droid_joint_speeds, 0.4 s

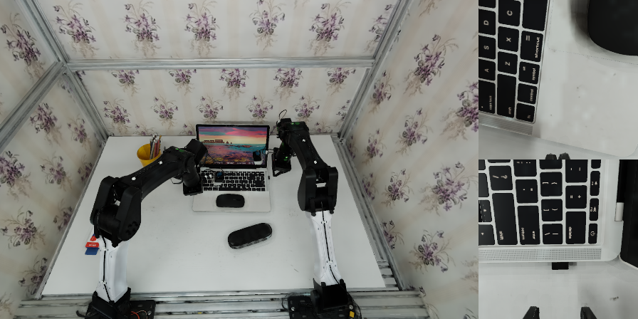R joints 6 147 139 -81 -11 -80, 489 -213 54, 2 20 -98, 100 -5 1, 26. L joints -27 122 98 -56 1 57, 401 99 59, 16 -10 -98, -98 -13 -14, 0. Camera -130 -41 876, 64 -2 -77, -3 -100 1

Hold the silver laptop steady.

[0.00, 0.01, 0.03, -0.02, 0.00, 0.00, 0.72, -0.05, 0.20, 0.31, -0.24, -0.01, 0.10, 1.00]
